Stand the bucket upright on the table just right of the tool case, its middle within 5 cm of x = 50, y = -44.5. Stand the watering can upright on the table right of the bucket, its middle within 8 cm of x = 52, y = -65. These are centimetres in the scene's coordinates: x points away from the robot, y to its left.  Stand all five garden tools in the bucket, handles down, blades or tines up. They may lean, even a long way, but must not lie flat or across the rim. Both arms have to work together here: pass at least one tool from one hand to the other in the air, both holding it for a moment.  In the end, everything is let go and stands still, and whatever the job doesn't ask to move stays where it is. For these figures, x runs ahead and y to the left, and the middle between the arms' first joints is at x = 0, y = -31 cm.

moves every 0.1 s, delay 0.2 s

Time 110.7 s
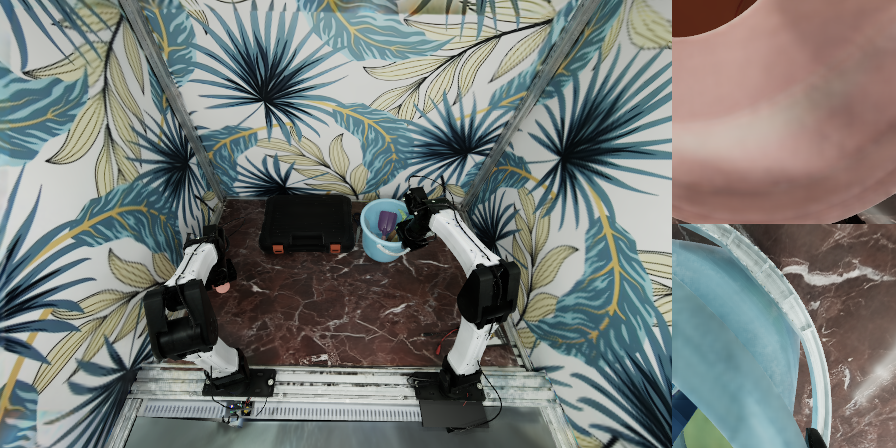C552 R564681376491598520538522410015 L407699346476597501581519555051

R500500499500500501530 L500501501500501500460
R500500500500500501531 L500500501500500500460
R500501497499500500523 L501500501500500500465
R502503490495500499500 L501500500500500500466
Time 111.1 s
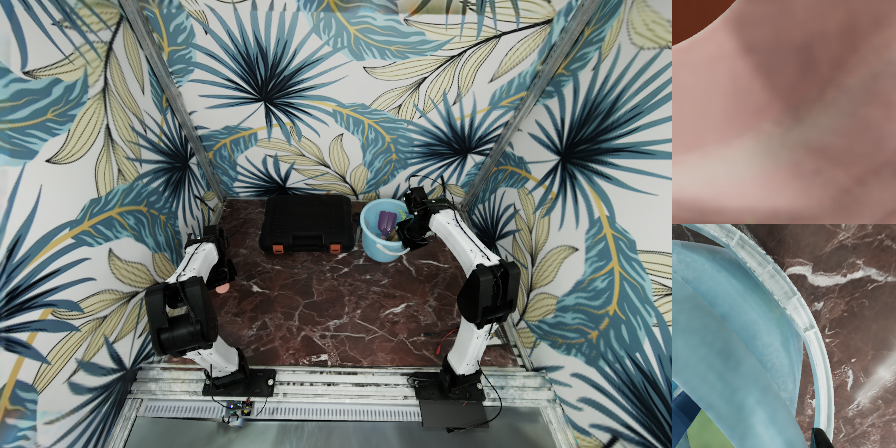C552 R563680379491597524538526411043 L407700346476597501582519555035

R503504488494500499500 L501500500500500500466
R503504488494500499500 L501500500
R502504490495500499500 L501500500
R503492490497500500500 L501488501500501500490
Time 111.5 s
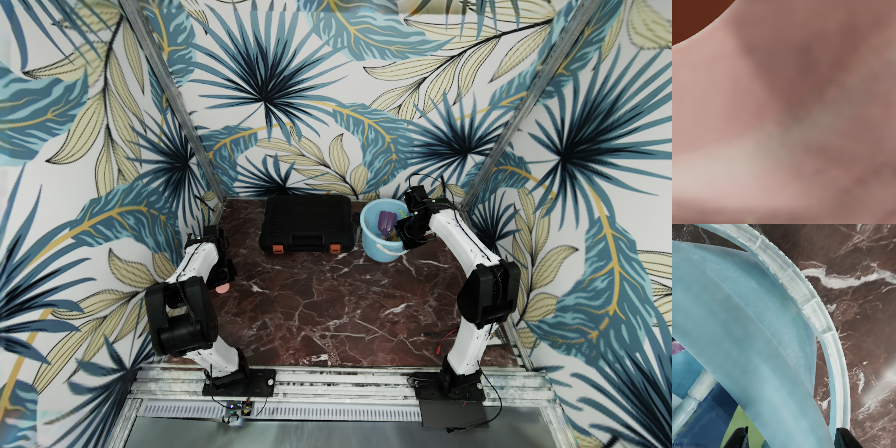C552 R563680378491597523538525411044 L407700346476597501582519555035

R503480491 L502476501500502500490
R504462490500499500500 L507467504501509500490
R505449488501498500500 L512463506501515500490
R503453484504491499500 L519466506501522500490
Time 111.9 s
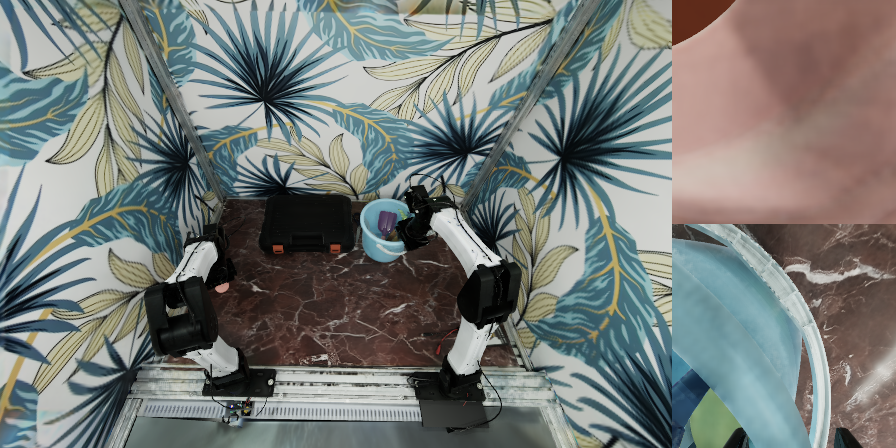C552 R564676377491597521537523410044 L407697347476597501582520554035

R502463479505484497500 L524468506501526500490
R499477478507479496508 L526471506501528499490
R496480481511476497508 L527472507502528499490
R494484484513474497505 L527472508502529499490
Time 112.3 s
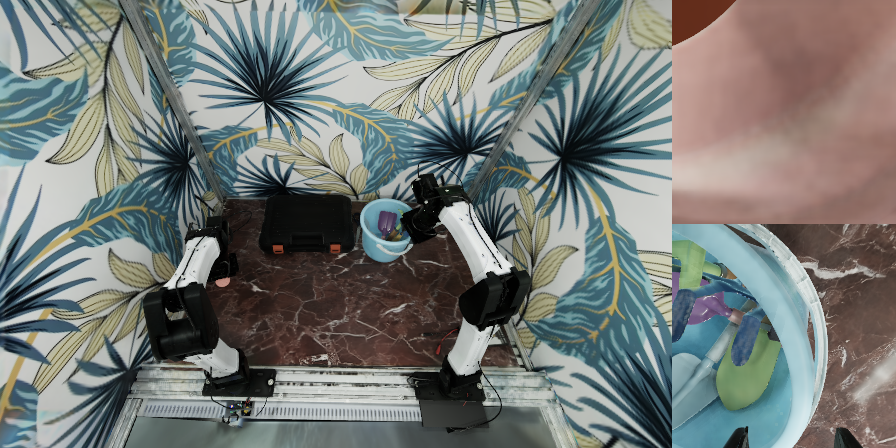C552 R565664374490596524546526415047 L413690349477597505592520533035

R489485489515473497500 L528473508503529499490
R487486494517473498500 L529473508503529499490
R486488495518472498500 L530474508503529499490
R486488495518473498500 L530475509503529499490
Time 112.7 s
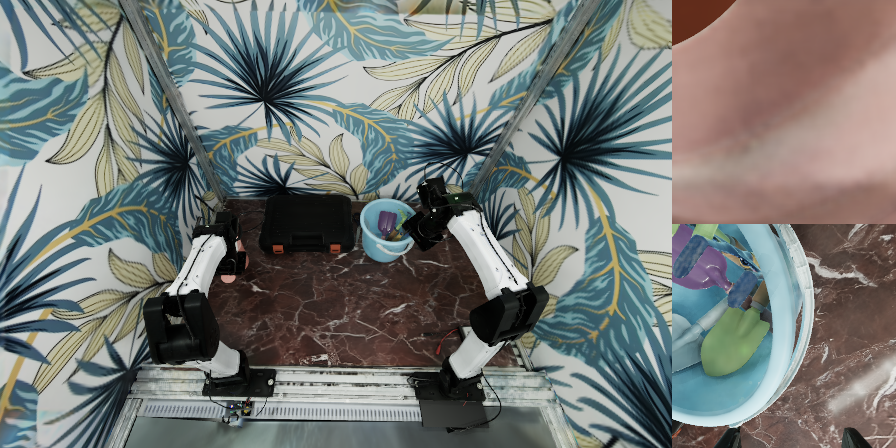C552 R564661368486595530564531430052 L421685351480597510598520506035

R485487496519472498500 L531476508503529498490
R484488496520472498500 L532477508503529498490
R484489496520472498500 L533478508503529498490
R483489495520473498500 L534478509504530498490
